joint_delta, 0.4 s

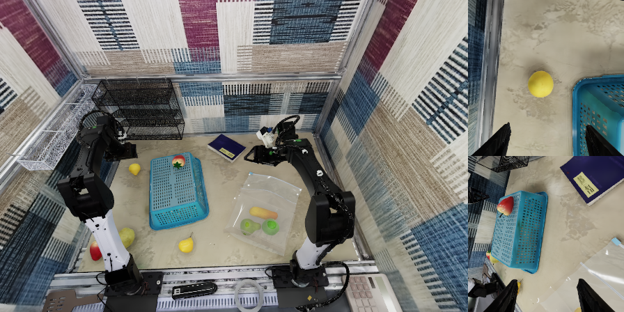R joints 6 96 84 -46 -43 8, 394 -155 219, 32 71 -63, 29 -70 -65, 60. L joints 13 124 122 -69 0 4, 484 412 151, 29 7 -95, 15 -99 -2, 76. Camera -110 -75 883, 62 -1 -79, -4 -100 -2

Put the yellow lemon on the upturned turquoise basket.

R500500500500500500501 L516507443572519513501
